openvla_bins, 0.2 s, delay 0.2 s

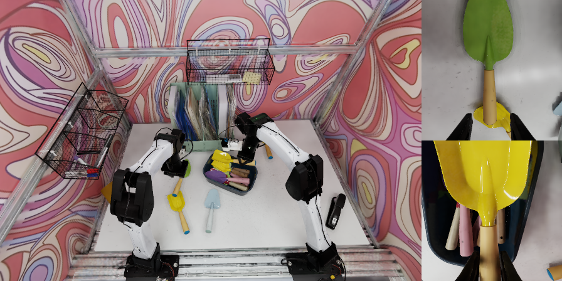R 144 93 886, -15 66 73, 31 -67 67, 22. L -148 160 884, 2 64 77, 98 13 -14, 40. Camera 872, -2 -63 -78

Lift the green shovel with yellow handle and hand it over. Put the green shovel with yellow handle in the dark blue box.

126 134 135 133 134 128 19 128 132 138 128 128 128 110
